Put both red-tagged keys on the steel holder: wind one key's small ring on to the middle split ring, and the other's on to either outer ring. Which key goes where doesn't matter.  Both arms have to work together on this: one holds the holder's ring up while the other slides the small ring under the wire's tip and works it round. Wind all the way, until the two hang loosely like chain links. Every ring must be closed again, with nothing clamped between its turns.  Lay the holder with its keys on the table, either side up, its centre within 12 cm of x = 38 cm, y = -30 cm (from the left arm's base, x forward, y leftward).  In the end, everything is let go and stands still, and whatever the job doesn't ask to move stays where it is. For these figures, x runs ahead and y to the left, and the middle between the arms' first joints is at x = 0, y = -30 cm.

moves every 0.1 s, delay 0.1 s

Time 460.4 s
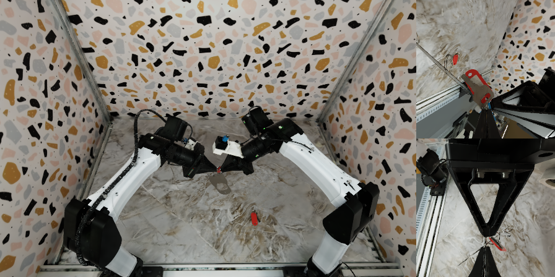C550 R513659350430571489496511599002 L509658349584555500552421532002

R501500504 L494505497
R501499504 L493505497
R501499504 L493505497497500501500
R501499504 L494505497
R501500504 L494505497497500501500
R501499504 L494505497497500501500
R501499504 L494505498501503501500
R500500504 L493505498506505500500
R501500504 L494505498509507500500
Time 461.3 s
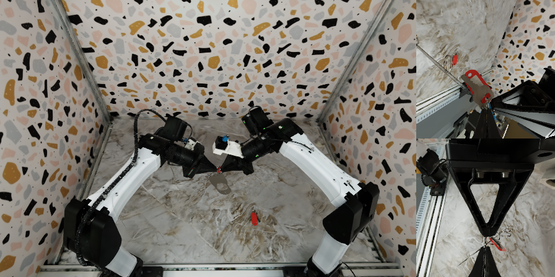C550 R513659350430571489496511599002 L509658349584555500552420529002

R501499504 L494505498511508501500
R501499503 L494505498512509501500
R501499504 L494505497513509501500
R501499504 L493506497513509501500
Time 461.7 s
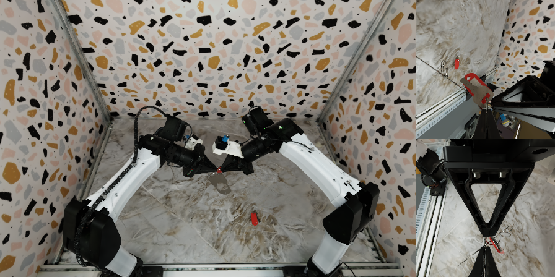C550 R513659350430571489496511599002 L509658349584555501554417514002

R501500503 L493506497514509501500
R501500504 L494506497509507501500
R501500504 L494506498505504501500
R501500504 L494506498501502502500
